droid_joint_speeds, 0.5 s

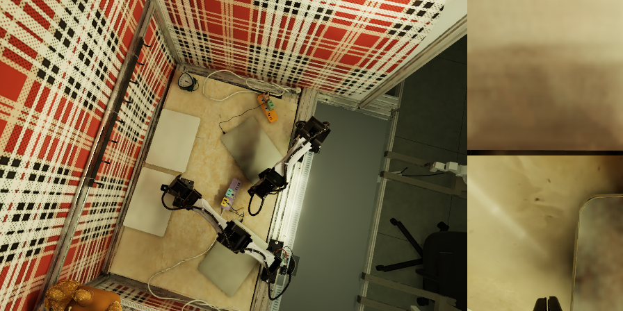R joints 65 94 57 -53 4 15, 123 -61 40, 5 -2 -100, 75 -65 5, 3. L joints -24 138 110 -36 -11 -21, 532 106 14, 47 0 -89, -1 -100 0, 93. Camera 253 89 1406, 5 -17 -98, -96 -26 0

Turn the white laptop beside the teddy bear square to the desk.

[0.00, 0.01, 0.01, -0.01, 0.00, -0.01, 0.96, 0.00, 0.00, 0.00, 0.00, 0.00, 0.00, 0.00]
